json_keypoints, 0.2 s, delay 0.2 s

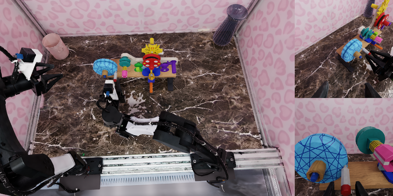R 345 126 182, 100 -6 1, -6 -100 0, 31. L 321 312 328, 59 -67 -46, -75 -66 1, 50. Camera 5 -2 879, 34 -1 -94, -4 -100 0
{"right": {"points": [224.8, 133.9, 180.1, 346.2, 151.6, 181.7, 342.9, 100.7, 181.7]}, "left": {"points": [250.9, 391.9, 382.9, 294.9, 288.5, 327.9, 347.5, 335.2, 327.2]}}

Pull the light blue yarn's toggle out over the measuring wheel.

{"right": {"points": [228.1, 132.2, 178.4, 349.2, 151.2, 180.2, 346.7, 101.1, 180.0]}, "left": {"points": [250.9, 391.9, 382.9, 294.8, 288.5, 328.0, 347.5, 335.1, 327.3]}}
